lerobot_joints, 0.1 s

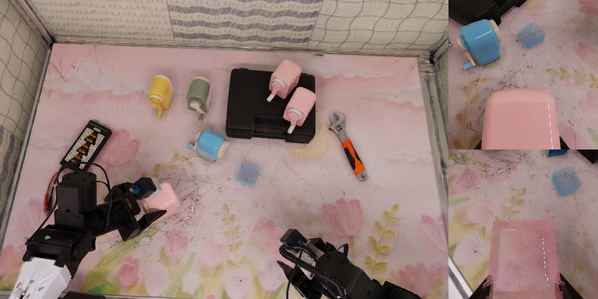R joints 57 41 34 -40 5 4, 141 -114 150, 43 51 -74, 77 -64 1, 54. L joints -5 57 31 -27 36 39, 239 182 133, 43 -65 -63, -84 -55 -1, 54. Camera 77 22 911, 35 1 -94, 5 -100 0
{"right_j1.pos": 57.1, "right_j2.pos": 41.2, "right_j3.pos": 34.0, "right_j4.pos": -40.0, "right_j5.pos": 5.1, "right_j6.pos": 4.1, "right_grip.pos": 58, "left_j1.pos": -5.4, "left_j2.pos": 56.8, "left_j3.pos": 31.5, "left_j4.pos": -27.0, "left_j5.pos": 36.0, "left_j6.pos": 39.1, "left_grip.pos": 58}

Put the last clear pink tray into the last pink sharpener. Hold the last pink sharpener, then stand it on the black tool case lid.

{"right_j1.pos": 56.4, "right_j2.pos": 39.8, "right_j3.pos": 32.9, "right_j4.pos": -39.9, "right_j5.pos": 1.7, "right_j6.pos": 0.9, "right_grip.pos": 14, "left_j1.pos": -9.9, "left_j2.pos": 64.6, "left_j3.pos": 38.2, "left_j4.pos": -31.6, "left_j5.pos": 44.2, "left_j6.pos": 49.5, "left_grip.pos": 14}
